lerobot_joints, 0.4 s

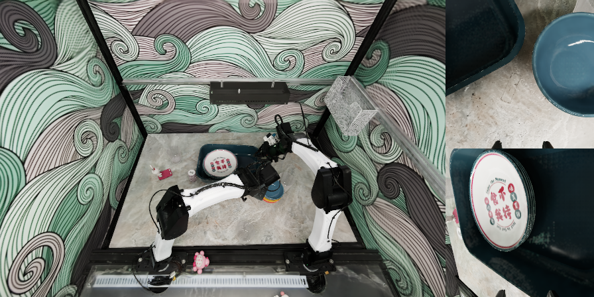R joints 9 115 98 -51 -39 27, 434 -122 158, 19 66 -72, -8 -72 -68, 31. L joints -62 112 100 -54 -18 -28, 259 -86 159, 45 -21 -87, -50 -86 -5, 31. Camera -125 53 884, 65 0 -76, 0 -100 0
{"right_j1.pos": 9.3, "right_j2.pos": 115.1, "right_j3.pos": 97.7, "right_j4.pos": -50.7, "right_j5.pos": -38.7, "right_j6.pos": 26.5, "right_grip.pos": 33, "left_j1.pos": -62.1, "left_j2.pos": 112.0, "left_j3.pos": 99.7, "left_j4.pos": -53.7, "left_j5.pos": -18.3, "left_j6.pos": -28.2, "left_grip.pos": 33}

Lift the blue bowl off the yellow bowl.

{"right_j1.pos": 3.9, "right_j2.pos": 109.5, "right_j3.pos": 101.3, "right_j4.pos": -63.7, "right_j5.pos": -32.9, "right_j6.pos": 9.1, "right_grip.pos": 33, "left_j1.pos": -61.1, "left_j2.pos": 119.4, "left_j3.pos": 108.7, "left_j4.pos": -54.2, "left_j5.pos": -17.8, "left_j6.pos": -27.2, "left_grip.pos": 34}
